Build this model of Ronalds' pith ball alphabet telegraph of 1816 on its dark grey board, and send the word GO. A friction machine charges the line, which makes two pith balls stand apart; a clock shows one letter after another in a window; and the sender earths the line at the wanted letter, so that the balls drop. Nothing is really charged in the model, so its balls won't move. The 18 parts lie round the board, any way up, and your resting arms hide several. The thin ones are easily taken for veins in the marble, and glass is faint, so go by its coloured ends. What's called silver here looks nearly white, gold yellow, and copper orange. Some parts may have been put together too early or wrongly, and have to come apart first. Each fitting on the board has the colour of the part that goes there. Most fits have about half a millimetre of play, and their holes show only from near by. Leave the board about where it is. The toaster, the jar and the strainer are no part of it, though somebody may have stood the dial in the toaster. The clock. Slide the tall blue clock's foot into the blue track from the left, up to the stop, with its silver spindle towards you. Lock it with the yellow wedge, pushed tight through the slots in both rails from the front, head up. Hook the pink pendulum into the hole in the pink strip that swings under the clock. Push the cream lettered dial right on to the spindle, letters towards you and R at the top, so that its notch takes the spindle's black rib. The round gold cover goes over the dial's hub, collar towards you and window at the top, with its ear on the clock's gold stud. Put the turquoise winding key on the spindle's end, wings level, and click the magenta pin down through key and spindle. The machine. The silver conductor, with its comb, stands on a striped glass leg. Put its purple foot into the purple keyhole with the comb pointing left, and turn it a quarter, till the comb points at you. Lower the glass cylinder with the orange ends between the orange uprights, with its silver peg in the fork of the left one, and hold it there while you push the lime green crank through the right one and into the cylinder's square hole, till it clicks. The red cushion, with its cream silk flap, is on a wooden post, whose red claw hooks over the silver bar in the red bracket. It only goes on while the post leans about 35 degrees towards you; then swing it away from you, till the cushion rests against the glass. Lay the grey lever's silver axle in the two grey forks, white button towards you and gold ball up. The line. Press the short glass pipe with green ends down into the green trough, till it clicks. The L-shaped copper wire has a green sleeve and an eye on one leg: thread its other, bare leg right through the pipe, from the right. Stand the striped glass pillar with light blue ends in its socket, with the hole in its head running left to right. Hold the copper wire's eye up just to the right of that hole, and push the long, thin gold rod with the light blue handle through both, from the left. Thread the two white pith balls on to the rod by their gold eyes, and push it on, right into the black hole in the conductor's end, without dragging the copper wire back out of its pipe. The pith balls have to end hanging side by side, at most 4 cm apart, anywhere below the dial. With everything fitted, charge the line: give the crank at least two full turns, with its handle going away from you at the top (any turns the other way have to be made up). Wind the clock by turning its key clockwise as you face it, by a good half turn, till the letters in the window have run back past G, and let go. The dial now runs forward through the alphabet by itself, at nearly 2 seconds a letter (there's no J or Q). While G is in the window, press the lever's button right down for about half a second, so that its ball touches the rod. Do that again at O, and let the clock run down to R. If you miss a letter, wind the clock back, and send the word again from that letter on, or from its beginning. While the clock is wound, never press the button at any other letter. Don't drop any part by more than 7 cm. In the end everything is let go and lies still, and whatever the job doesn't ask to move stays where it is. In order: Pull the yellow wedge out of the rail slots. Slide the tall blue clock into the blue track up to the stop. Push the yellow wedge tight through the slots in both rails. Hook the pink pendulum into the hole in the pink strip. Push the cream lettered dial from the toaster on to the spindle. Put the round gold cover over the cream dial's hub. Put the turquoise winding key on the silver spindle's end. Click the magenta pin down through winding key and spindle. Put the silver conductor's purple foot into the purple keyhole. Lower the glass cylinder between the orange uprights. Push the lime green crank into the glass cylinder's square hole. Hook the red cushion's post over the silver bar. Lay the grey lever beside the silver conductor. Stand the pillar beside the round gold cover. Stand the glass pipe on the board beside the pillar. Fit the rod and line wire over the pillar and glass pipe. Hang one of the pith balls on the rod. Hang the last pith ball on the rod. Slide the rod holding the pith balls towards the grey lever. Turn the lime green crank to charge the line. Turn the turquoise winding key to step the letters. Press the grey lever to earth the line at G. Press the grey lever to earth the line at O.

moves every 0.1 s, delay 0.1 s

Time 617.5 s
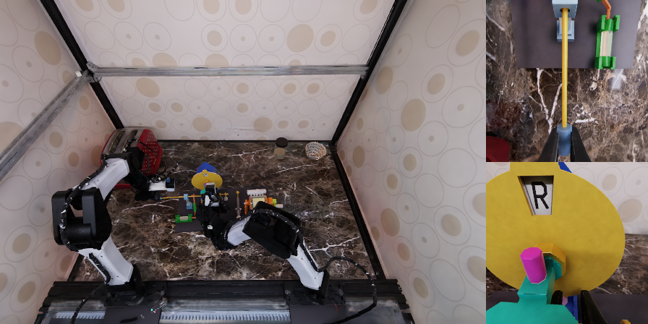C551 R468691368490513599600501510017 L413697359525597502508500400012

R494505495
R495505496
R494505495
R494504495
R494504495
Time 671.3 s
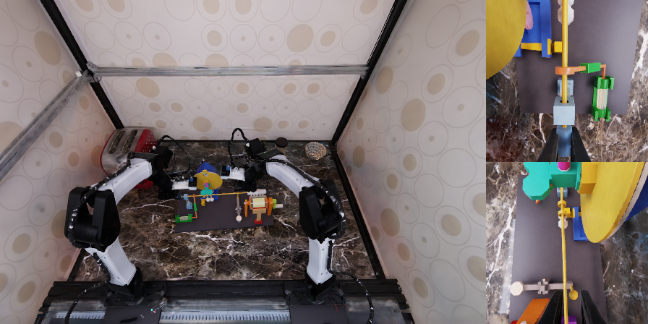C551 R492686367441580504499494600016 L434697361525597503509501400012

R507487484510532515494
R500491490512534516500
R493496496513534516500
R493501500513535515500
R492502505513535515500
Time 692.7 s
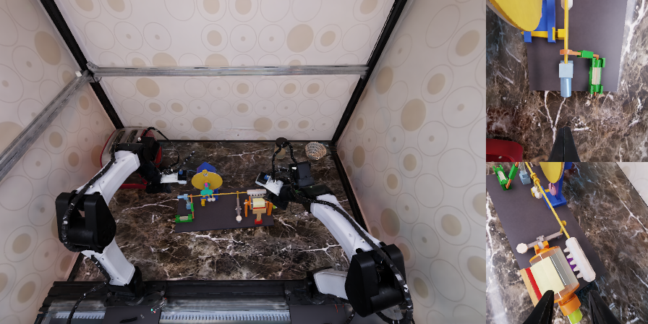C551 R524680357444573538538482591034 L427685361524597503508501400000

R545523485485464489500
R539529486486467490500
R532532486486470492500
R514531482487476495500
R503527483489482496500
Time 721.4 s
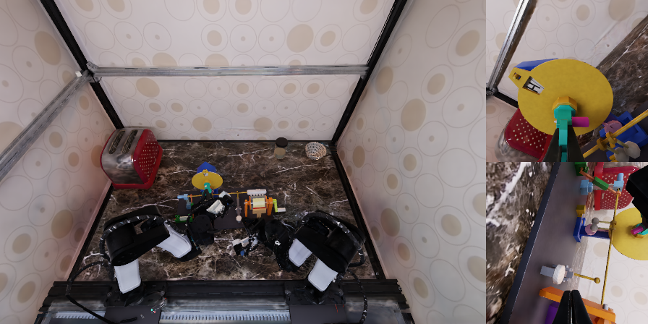C551 R500704341434534567475406524000 L465682361492499600554584505006

L499500499496499552495
L499500500496499549495
L499500500496499546495
L499500499497499540495
L499500499497499535495
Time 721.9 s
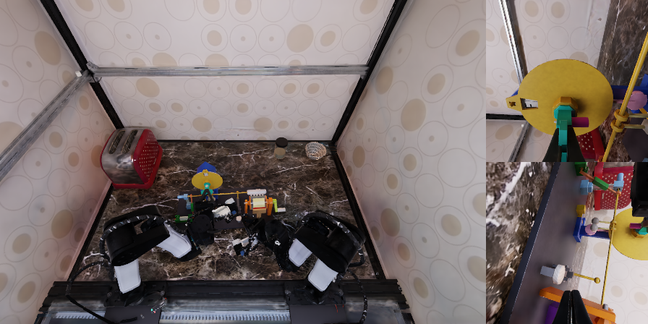C551 R500704341434534567475406524000 L465682361492499600498600500006

L499500500498499526495
L499500500498499519495
L499500499499499512495
L499500499499499507495
L499500500500499503495
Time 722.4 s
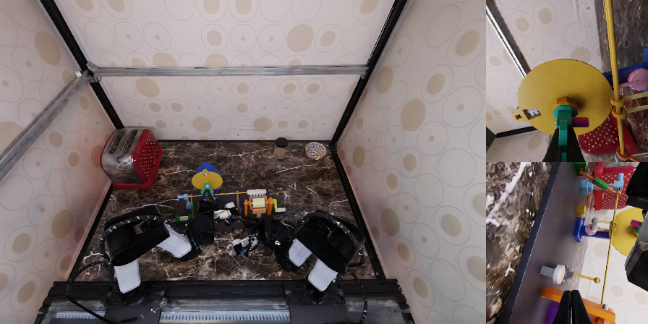C551 R500704341434534567475406524000 L465682361492500600470595498006

hold
hold
hold
hold
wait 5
L502500499500501498535
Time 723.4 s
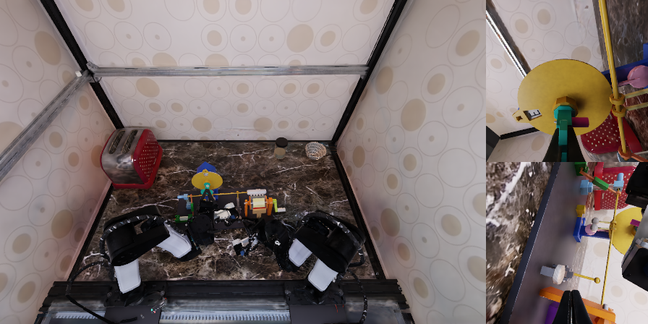C551 R500704341434534567475406524000 L465682361492500600467594498006

L503500497500501498535
L504500491500501498524
L503500485
R498501502 L502501479501501490500
R495502504 L499501475501500481500
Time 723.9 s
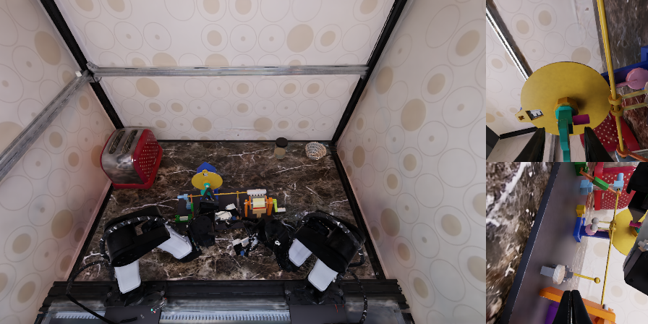C551 R500704341434534567475406524000 L466682359493500600468595498039

R492504508 L496499476502499468500
R488505511 L495496479504498458500
R487504513 L493493486504498457500
R488502512 L492493491504498460500
R492499509 L492493495503499472500
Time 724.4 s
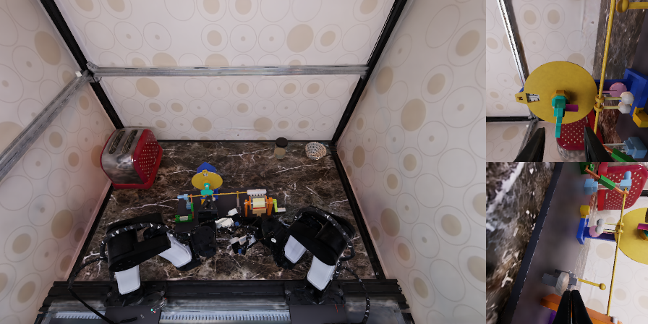C551 R497707344434536566474407525000 L468684352493501600501600500039

R494498505 L494493496503499481500
R496498503 L494493497502499489500
R497498503 L495493497502500492500
R497499503 L495493497501500495500
R497499503 L495494497501500496500
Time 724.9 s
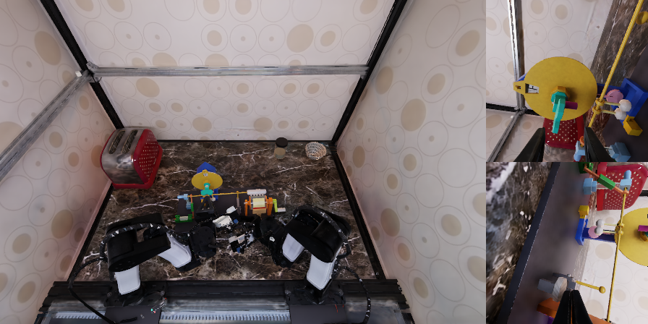C551 R496707345434535566475406524000 L467684352492500600518598501039

R497499503 L496494497501500497500
R498499502 L498497498
hold
hold
hold
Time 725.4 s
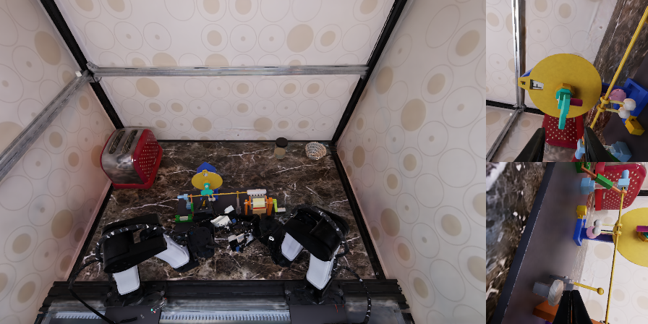C551 R495707346434534567475406524000 L466682351492500600521598502039

hold
hold
hold
hold
hold
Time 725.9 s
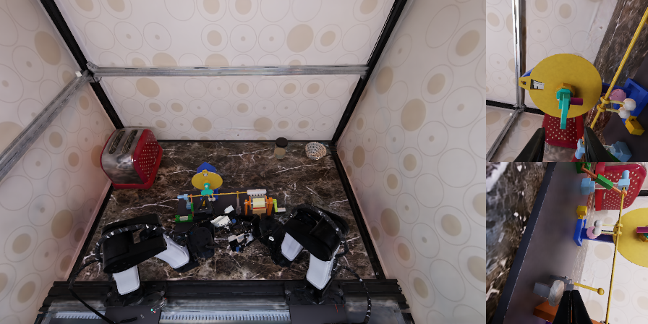C551 R495707346434534567475406524000 L466682351492500600521598502039

hold
hold
hold
hold
hold
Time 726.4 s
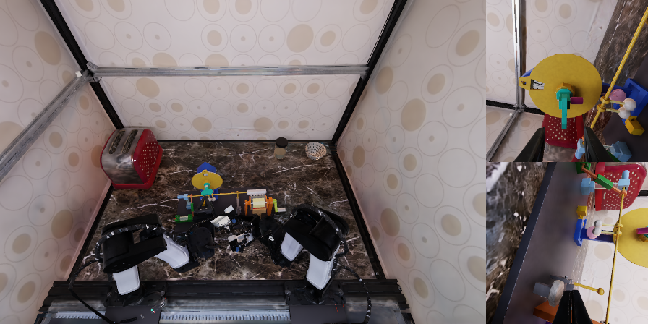C551 R495707346434534567475406524000 L466682351492500600521598502039

hold
hold
hold
R500510500
R500520499499500500500
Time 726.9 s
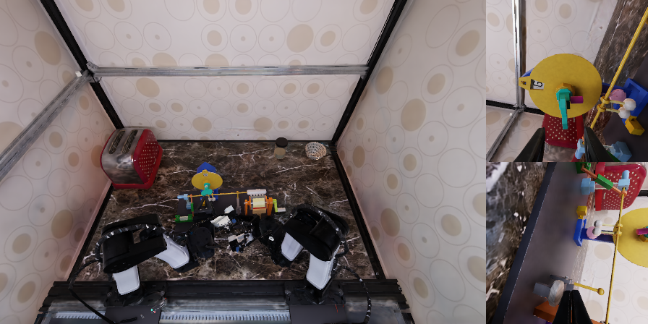C551 R495707346434534567475406524000 L466682351492500600521598502039

R500517499
R499504500
R502505498
R502505498
R502505498
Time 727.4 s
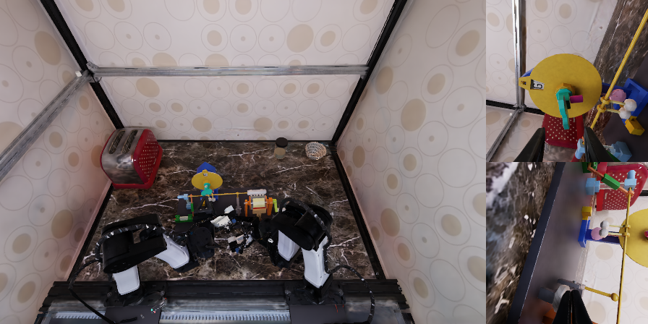C551 R495710346433533567476406523000 L466682351492500600521598502039

R502505498
R502495498
R502486499
R502486499
R502491499
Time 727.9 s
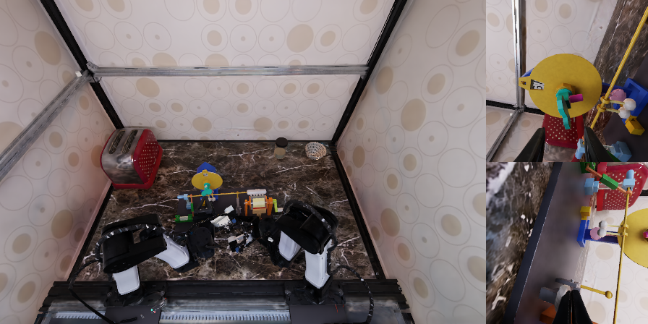C551 R495707346433533567477406523000 L466682351492500600521598502039

R503503498498500497500
R503506498498500497500
R502502499
hold
R501498500
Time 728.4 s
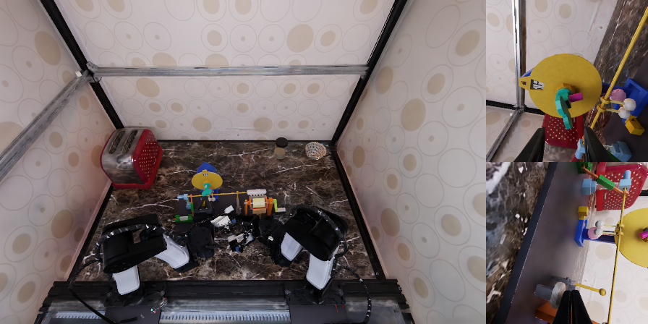C551 R495707345434535566475406525000 L466682351492500600521598502039

R500497500
R500496501
R500497501
hold
hold
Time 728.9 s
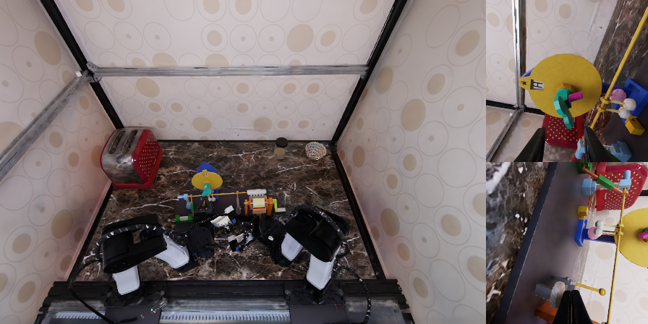C551 R495707345434535566475406525000 L466682351492500600521598502039

hold
L497505490496501497500
L493510481493501495500
L487511476489503492500
L482512477487503491500
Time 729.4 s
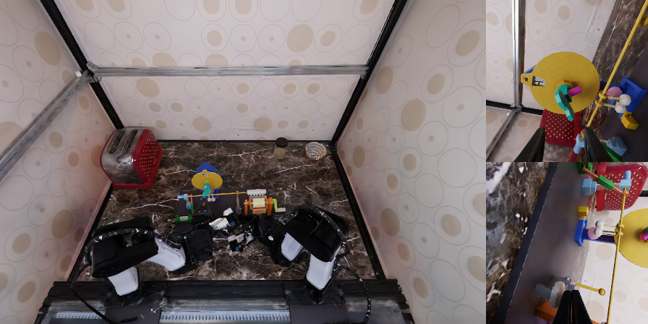C551 R495707345434535566475406524000 L465682347495502600525597499039

L475514482484504490500
L472517484481506489500
L468520486477509487500
L466522487474512486500
L464520489472513484500
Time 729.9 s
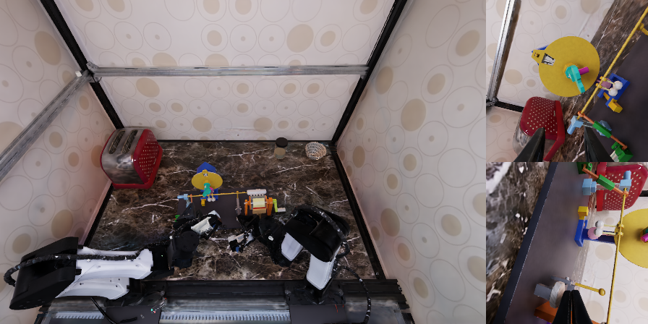C551 R495707345434535566475406524000 L455677340505516599547586483039

L466520489471516482500
L472519490473517483500
L478519489474518484500
L486518489476520486500
L491511489478520485500
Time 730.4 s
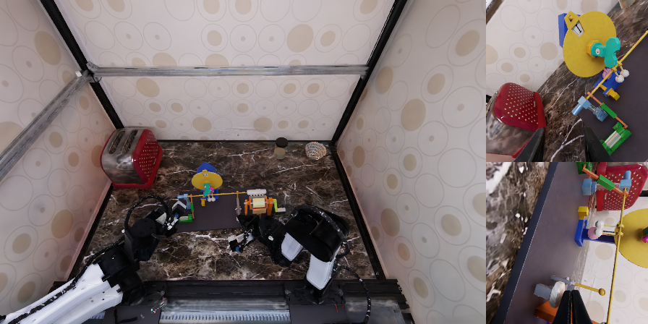C551 R495707345434535566475406524000 L436674341520531593568564464039

L495499488482521482500
L498493488485522482500
L497492487485522481500
L496491486485523480500
L490490487484522476500
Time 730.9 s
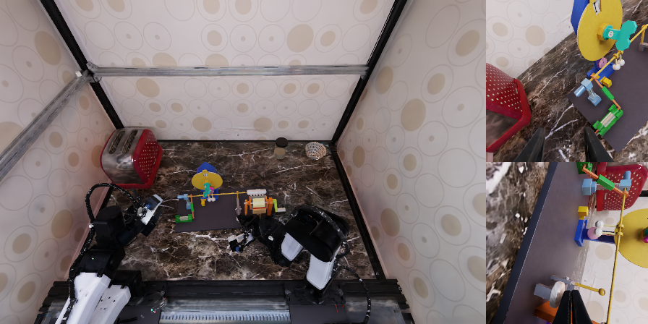C551 R495707345434535566475406524000 L423674341533543584576540450039

L485487487484521472500
L485486491486517473500
L487485495488513475500
L501487493495511482500
L509488492499509488500
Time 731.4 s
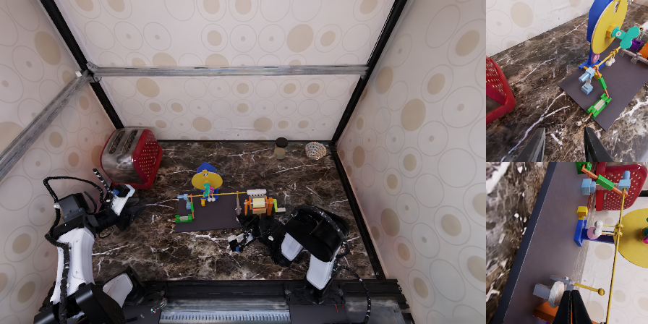C551 R495707345434535566475406524000 L409673342551550570578506438039

L513489491501507492500
L510490494501505493500
L507490497501503494500
L506490498501502494500
L504492499501501495500
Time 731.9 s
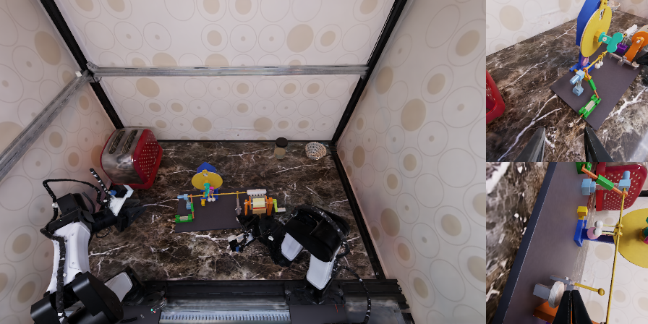C551 R495707345434535566475406524000 L411672340558548567575503434039

L503495499500501496500
L501498499
hold
hold
hold
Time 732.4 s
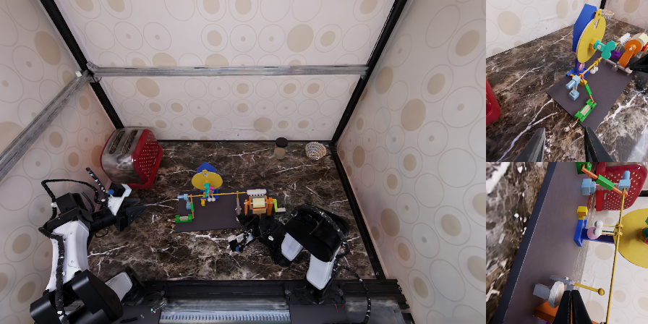C551 R495707345434535566475406524000 L412670340560545566574499433039

hold
hold
hold
hold
hold
